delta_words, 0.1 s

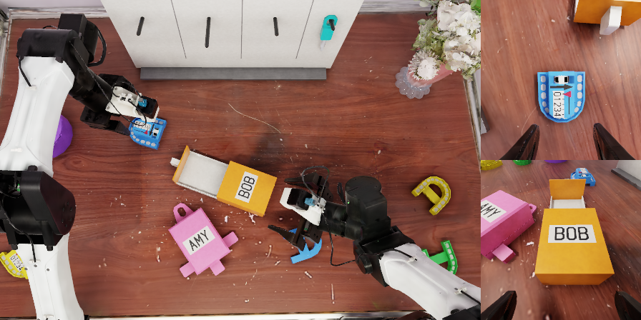R 93 803 106, -83 48 30, 36 2 93, 95. L -228 780 285, 33 94 -11, -28 -1 -96, 53. Camera 859, 1 97 24, 100 -1 0

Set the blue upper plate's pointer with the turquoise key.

R open 1 L left 2 down 4 away 2 tipleft 1 open 1
